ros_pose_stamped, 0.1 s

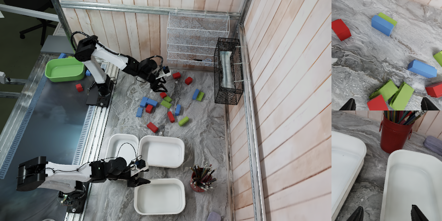R 343 -225 129, 87 10 -49, 21 -96 17, 56. L 383 313 121, 75 0 -66, 16 -97 18, 76. Camera 451 -510 1233, -4 51 -86, 100 8 0
right_pose: {position: {x: 0.3429, y: -0.2253, z: 0.1295}, orientation: {x: 0.852, y: 0.133, z: 0.507, w: 0.020}}
right_gripper: {position: 0.0561}
left_pose: {position: {x: 0.3826, y: 0.3130, z: 0.1212}, orientation: {x: 0.904, y: 0.113, z: 0.410, w: 0.051}}
left_gripper: {position: 0.0760}

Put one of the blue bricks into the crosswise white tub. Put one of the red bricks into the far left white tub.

right_pose: {position: {x: 0.3303, y: -0.1939, z: 0.1308}, orientation: {x: 0.870, y: 0.177, z: 0.457, w: 0.051}}
right_gripper: {position: 0.0562}
left_pose: {position: {x: 0.3705, y: 0.3143, z: 0.1026}, orientation: {x: 0.942, y: 0.175, z: 0.281, w: 0.055}}
left_gripper: {position: 0.0559}
